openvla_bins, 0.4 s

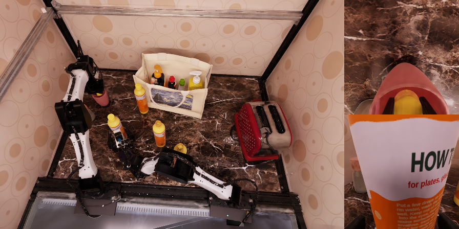R -269 87 972, -41 -80 44, 91 -34 23, 85. L -408 -123 1081, -3 31 95, 99 -11 7, 30. Camera 977, 0 -50 -87

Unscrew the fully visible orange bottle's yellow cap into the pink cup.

128 129 127 127 128 128 230 128 128 128 128 128 128 0
